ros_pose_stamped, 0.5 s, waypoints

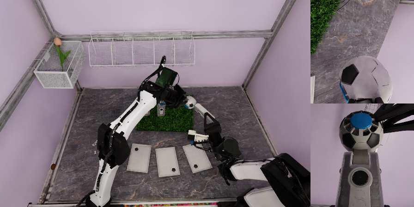R 347 -179 210, 97 18 17, -21 25 94, 47. L 426 -83 240, 29 -69 -67, 36 -57 74, 18. Camera -120 67 878, 64 -1 -77, -2 -100 -1
right_pose: {position: {x: 0.3471, y: -0.1793, z: 0.2098}, orientation: {x: 0.335, y: 0.549, z: 0.511, w: 0.570}}
right_gripper: {position: 0.0466}
left_pose: {position: {x: 0.4258, y: -0.0830, z: 0.2404}, orientation: {x: 0.884, y: 0.229, z: 0.058, w: 0.404}}
left_gripper: {position: 0.0176}

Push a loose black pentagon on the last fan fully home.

right_pose: {position: {x: 0.3473, y: -0.1799, z: 0.2113}, orientation: {x: 0.333, y: 0.548, z: 0.514, w: 0.570}}
right_gripper: {position: 0.0014}
left_pose: {position: {x: 0.4262, y: -0.0839, z: 0.2418}, orientation: {x: 0.891, y: 0.199, z: 0.073, w: 0.402}}
left_gripper: {position: 0.0115}
